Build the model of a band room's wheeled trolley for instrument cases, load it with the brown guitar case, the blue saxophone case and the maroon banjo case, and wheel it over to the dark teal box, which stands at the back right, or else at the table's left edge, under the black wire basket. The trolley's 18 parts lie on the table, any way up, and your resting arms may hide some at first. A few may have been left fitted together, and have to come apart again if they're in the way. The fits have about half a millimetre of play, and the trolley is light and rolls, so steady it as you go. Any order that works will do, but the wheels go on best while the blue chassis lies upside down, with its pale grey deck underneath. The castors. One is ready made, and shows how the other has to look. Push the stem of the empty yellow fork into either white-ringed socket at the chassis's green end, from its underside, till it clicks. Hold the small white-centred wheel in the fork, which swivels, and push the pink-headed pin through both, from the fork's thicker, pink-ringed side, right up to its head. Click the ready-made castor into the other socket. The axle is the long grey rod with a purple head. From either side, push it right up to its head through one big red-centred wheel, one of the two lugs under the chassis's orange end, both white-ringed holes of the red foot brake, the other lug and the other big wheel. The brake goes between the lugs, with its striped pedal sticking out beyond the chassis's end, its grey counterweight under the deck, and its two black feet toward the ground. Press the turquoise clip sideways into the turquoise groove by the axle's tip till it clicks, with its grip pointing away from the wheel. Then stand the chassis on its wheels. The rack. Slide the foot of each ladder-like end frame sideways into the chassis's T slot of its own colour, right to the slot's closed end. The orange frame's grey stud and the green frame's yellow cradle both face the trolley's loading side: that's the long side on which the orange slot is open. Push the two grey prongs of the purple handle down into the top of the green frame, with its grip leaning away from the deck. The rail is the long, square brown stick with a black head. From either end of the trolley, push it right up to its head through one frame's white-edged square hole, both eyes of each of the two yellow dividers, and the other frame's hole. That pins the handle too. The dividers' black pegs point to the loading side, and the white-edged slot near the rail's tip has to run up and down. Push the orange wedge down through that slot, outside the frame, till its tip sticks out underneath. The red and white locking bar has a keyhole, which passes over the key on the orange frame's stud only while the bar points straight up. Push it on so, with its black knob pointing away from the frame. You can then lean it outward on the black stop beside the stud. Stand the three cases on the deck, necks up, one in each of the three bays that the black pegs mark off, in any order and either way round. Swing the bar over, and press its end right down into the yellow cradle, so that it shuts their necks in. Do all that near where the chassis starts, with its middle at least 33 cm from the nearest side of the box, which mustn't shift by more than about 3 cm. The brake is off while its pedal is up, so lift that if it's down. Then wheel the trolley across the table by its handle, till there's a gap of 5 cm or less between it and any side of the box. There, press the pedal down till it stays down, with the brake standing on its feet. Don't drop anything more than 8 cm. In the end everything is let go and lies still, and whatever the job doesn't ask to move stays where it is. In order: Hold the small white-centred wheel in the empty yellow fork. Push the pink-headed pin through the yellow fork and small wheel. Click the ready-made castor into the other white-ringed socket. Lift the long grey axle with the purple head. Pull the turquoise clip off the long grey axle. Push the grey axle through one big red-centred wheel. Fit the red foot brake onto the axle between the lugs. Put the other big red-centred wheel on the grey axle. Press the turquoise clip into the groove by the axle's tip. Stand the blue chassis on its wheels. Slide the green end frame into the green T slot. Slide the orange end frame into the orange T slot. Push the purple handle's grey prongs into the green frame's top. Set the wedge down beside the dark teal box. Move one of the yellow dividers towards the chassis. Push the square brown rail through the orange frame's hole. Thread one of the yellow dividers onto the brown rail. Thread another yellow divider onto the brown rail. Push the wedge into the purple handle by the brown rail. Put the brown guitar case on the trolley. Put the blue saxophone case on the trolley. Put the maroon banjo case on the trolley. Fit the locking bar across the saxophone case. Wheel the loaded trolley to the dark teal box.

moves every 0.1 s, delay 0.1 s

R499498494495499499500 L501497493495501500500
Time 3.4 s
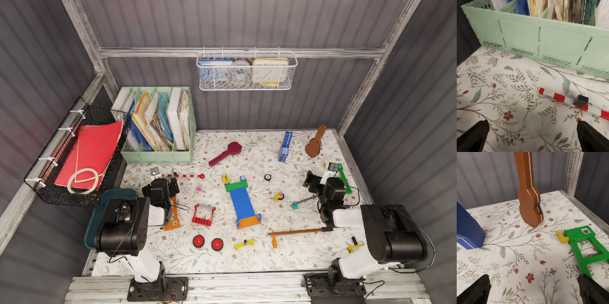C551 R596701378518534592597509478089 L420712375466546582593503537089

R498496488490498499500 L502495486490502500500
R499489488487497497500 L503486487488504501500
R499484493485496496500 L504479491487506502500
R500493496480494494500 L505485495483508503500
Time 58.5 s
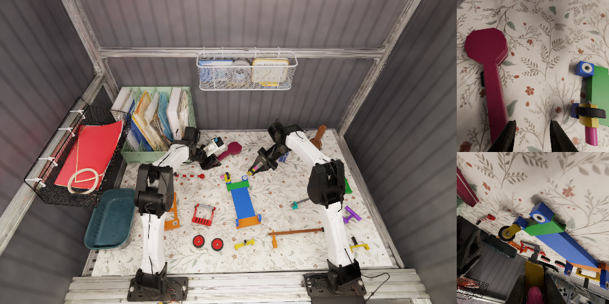C551 R522701382433571480563541435017 L485708399565572524542492409034

R488508515489517498490 L500503498
R489511514491515498490
R491509512494511499490 L499498501
R493510510498506499490 L498500501
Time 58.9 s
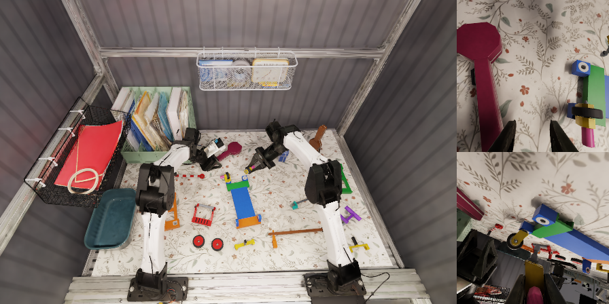C551 R520702384431570481554531421017 L486709398566572521542489410034

R496511509501503500490 L498500501
R496512508 L498500501
R497514507502501500490
R497517505
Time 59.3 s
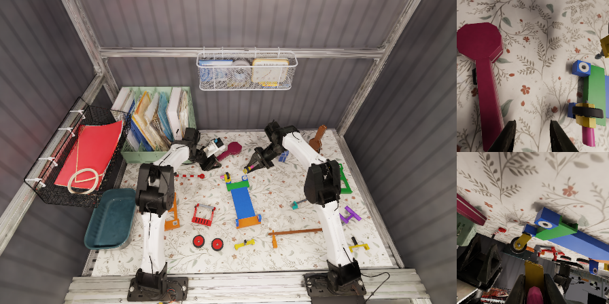C551 R519703385431570482551530420017 L485709398566572522542489410034

R498516504
R498515503
R498513503
R498511503
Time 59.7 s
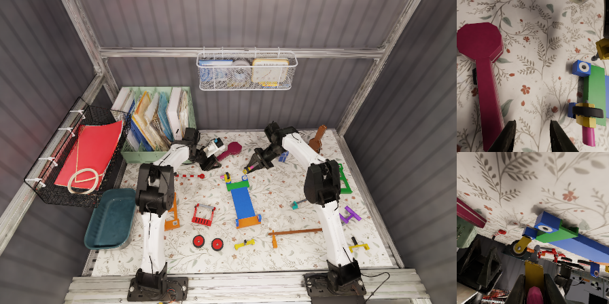C551 R519704386431570482551530419017 L485709398566572522542489410034

R498510503
R498511503
R499509502
R499507502
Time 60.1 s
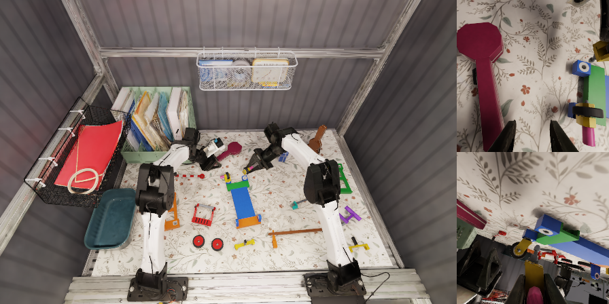C551 R518706386430570482551530420017 L485709398566572522542489410034

R500504502
R501501502
hold
hold
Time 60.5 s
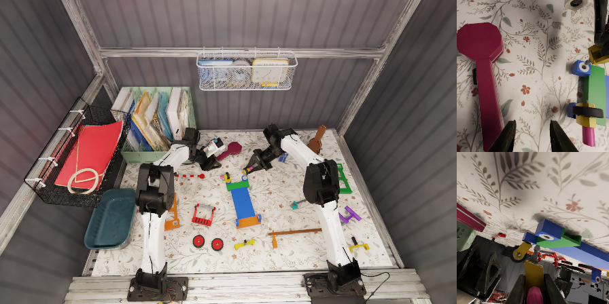C551 R518707386430570483551531420017 L485709398566572522542489410034

hold
R502501499500500500490
R503501499500499502490
R504503498
R506503498500500502490
R505501498
R503498499
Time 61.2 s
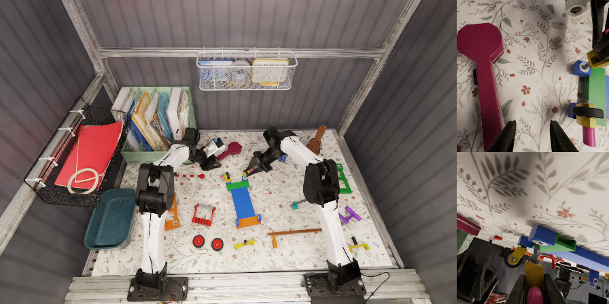C551 R519711384431570480551528419017 L485709398566572522542489410034

R502494500502499502490
R502492500
R502490500
R502490500
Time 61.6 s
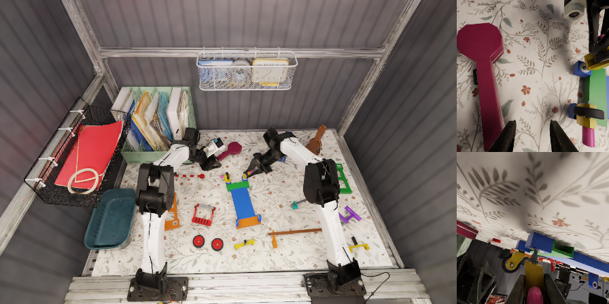C551 R519712385431569481551529419017 L485709398566572522542489410034

R502490500
R502490500
R501490500
R501490500
R501490500
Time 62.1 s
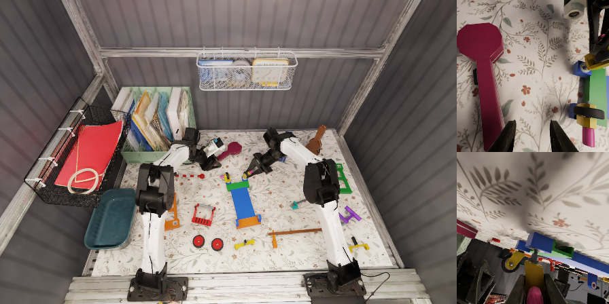C551 R519712384431569480552529420017 L485709398566572522542489410034

R500491500
R500491500
R499491501
R499492501
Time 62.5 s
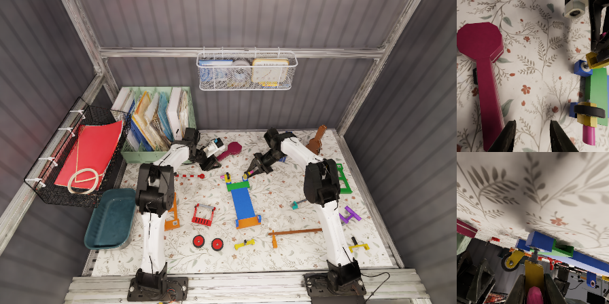C551 R519711384430569480552529420017 L485709398566572522542489410034

R499494501
R499497502
R499500502
R499502502
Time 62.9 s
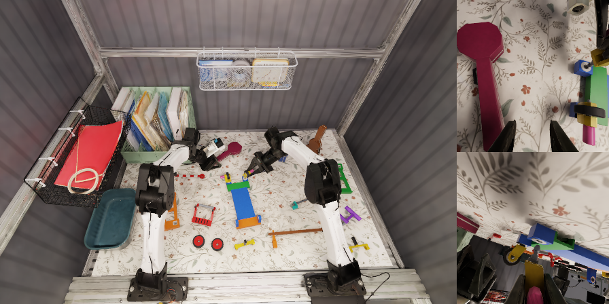C551 R519709384430569480552530420017 L485709398566572522542489410034

R499502502
R499502502
R499502502
R500502502
R500502501
hold
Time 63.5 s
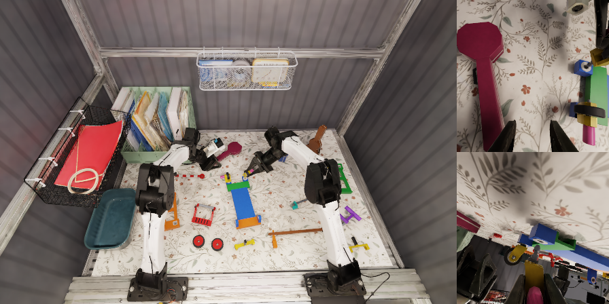C551 R519709384430569481552531420017 L485709398566572522542489410034

hold
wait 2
R501500500500501500490
R502498501500502501490
R503498499
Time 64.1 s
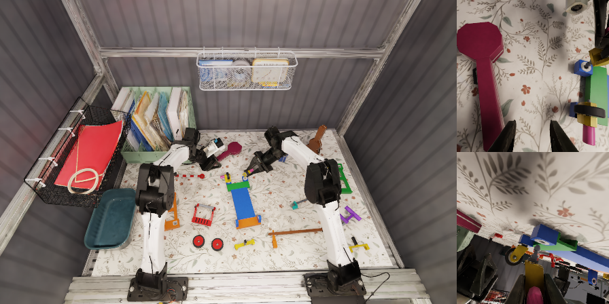C551 R519709385429568482551532420017 L485709398566572522542489410034

R504498497
R503498497
R502499498
R501500498
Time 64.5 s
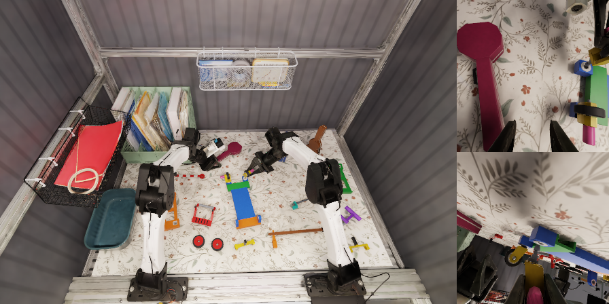C551 R520710385429568483551532420017 L485709398566572522542489410034

R501500498
R501498497
R501498497
R502498497
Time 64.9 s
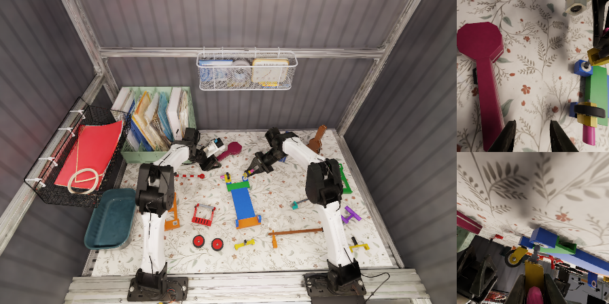C551 R520710385429568483551532420017 L485709398566572522542489410034

R501497498
R501498499
hold
hold
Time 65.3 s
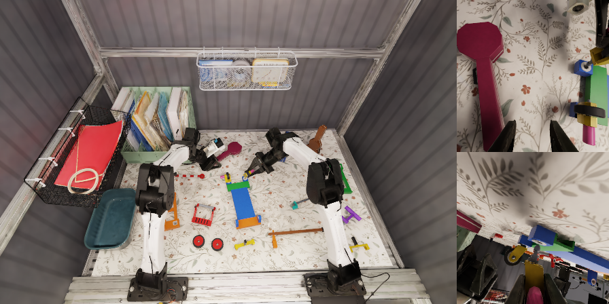C551 R520709384429568483550532419017 L485709398566572522542489410034

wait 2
R500501501
R500503502499501499490
R500504502
R499506502
R499508502
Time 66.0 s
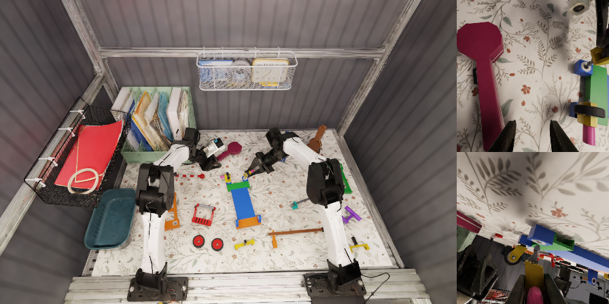C551 R520709384429568483549531419017 L485709398566572522542489410034

R499509502
R499511501
R499513500
R499513499
